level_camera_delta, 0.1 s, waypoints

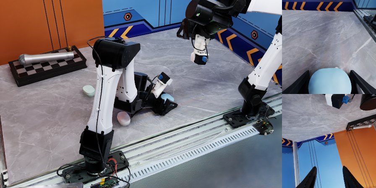R 156 485 957, -43 60 68, -90 -25 -35, 50. L 113 777 962, 78 39 49, 53 0 -85, 76. Camera 790, 0 61 79, 100 0 0

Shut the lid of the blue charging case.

R500500501500501501501 L488491495499500501500
